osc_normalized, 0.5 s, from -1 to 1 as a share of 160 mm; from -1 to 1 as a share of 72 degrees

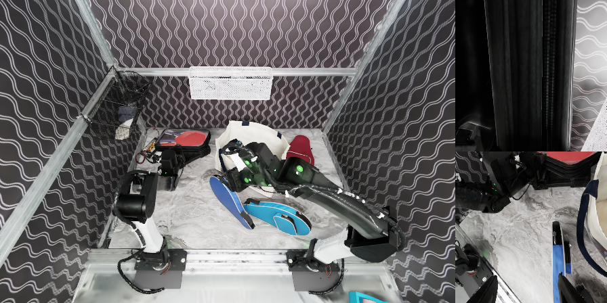R 205 35 331, 40 62 -68, 64 -72 -28, 55. L 487 287 130, 97 1 -25, 25 10 96, 33. Camera -123 38 883, 62 0 -79, 0 -100 0

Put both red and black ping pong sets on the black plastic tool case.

[-0.002, 0.019, -0.128, -0.087, -0.024, 0.007, -0.14, 0.008, -0.011, -0.216, 0.012, 0.002, -0.004, 1.00]
